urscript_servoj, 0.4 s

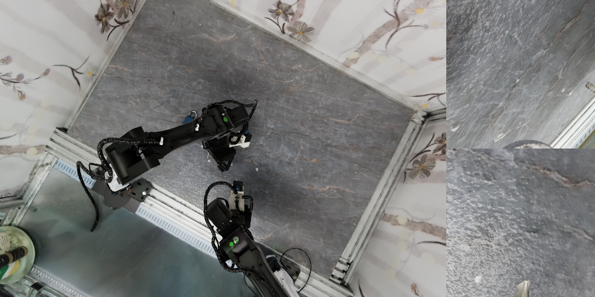R joints 69 81 45 -46 14 44, 126 -86 57, 28 5 -96, 39 -92 7, 15. L joints -33 121 86 -67 44 -3, 227 16 67, -51 -48 -71, -26 -71 66, 31. Camera 234 31 920, 5 2 -100, 48 -87 1
servoj([1.1989, 1.4065, 0.7939, -0.7953, 0.2476, 0.7711]) # right
rq_move(214) # right
servoj([-0.5823, 2.1108, 1.5014, -1.1670, 0.7764, -0.0465]) # left
rq_move(171) # left

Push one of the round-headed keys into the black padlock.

servoj([1.1990, 1.3781, 0.7873, -0.7597, 0.2410, 0.7567]) # right
rq_move(255) # right
rq_move(204) # left
